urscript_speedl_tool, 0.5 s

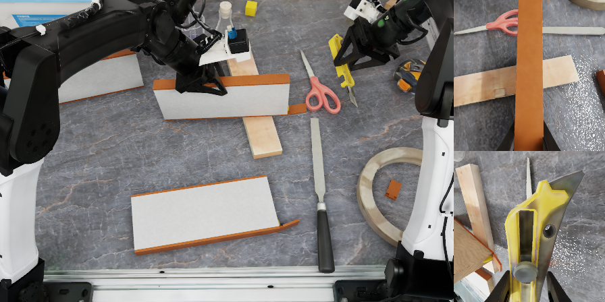R 260 640 585, -52 85 -2, 84 52 13, 36. L -1 618 502, 63 78 1, -1 1 -100, 22. Camera 727, 2 87 50, 100 -2 0

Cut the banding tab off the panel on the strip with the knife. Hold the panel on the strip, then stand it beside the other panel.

speedl(in_tool([0.001, -0.091, 0.074, 0.92, 0.34, -0.14]), a=5) # right
rq_move(255) # right
speedl(in_tool([0.000, 0.000, 0.000, 0.00, 0.00, 0.00]), a=5) # left
rq_move(255) # left
